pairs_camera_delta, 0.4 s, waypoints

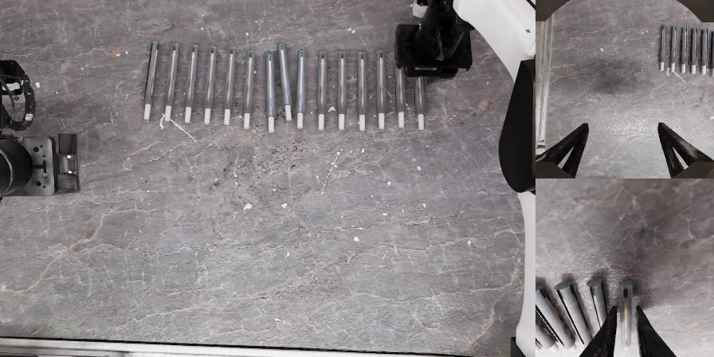R 232 -156 930, 1 34 94, 100 3 -2, 24. L -289 -25 758, -1 -14 99, 100 -1 0, 94. Camera 838, 0 -33 -94

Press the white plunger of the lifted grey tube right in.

R: position x=+1 y=-27 z=-70 rotation rx=+0.1 ry=+0.5 rz=+0.3 grip=+2 | L: grip=+1
